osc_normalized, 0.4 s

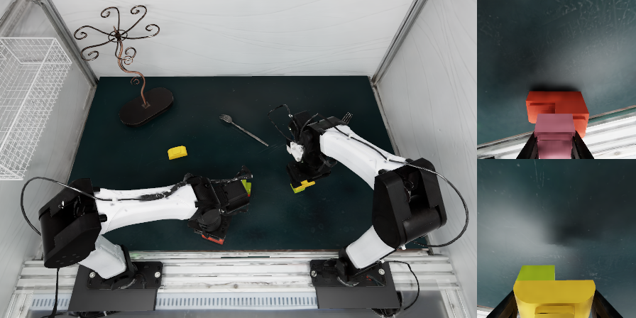R 252 -206 87, -2 -1 -100, 34 -94 0, 63. L 112 66 62, -1 1 -100, -34 -94 0, 31. Camera -115 -15 861, 50 1 -87, -1 -100 -1

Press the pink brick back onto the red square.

[-0.002, 0.001, -0.001, 0.002, -0.008, -0.001, 0.51, 0.000, 0.000, 0.000, 0.000, 0.000, 0.000, 1.00]
